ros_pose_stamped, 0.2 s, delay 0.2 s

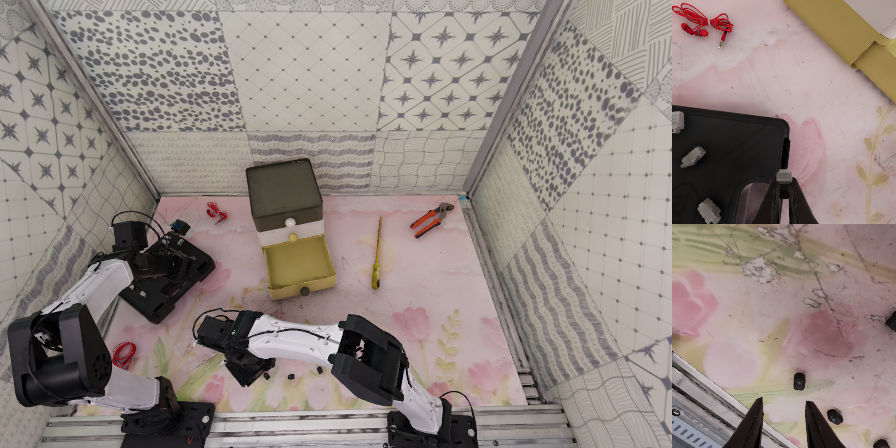R 102 115 61, -3 10 -99, 76 -65 -9, 31. L 361 339 115, 55 -27 -79, -40 -92 4, 9. Camera -91 -79 908, 61 2 -79, 4 -100 1
right_pose: {position: {x: 0.1021, y: 0.1154, z: 0.0614}, orientation: {x: -0.907, y: -0.417, z: -0.010, w: 0.052}}
right_gripper: {position: 0.0311}
left_pose: {position: {x: 0.3612, y: 0.3395, z: 0.1151}, orientation: {x: 0.928, y: -0.187, z: 0.312, w: 0.085}}
left_gripper: {position: 0.0088}

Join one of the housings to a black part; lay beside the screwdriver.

right_pose: {position: {x: 0.1041, y: 0.1017, z: 0.0478}, orientation: {x: -0.914, y: -0.406, z: -0.004, w: 0.004}}
right_gripper: {position: 0.0320}
left_pose: {position: {x: 0.3612, y: 0.3395, z: 0.1144}, orientation: {x: 0.928, y: -0.187, z: 0.311, w: 0.085}}
left_gripper: {position: 0.0000}
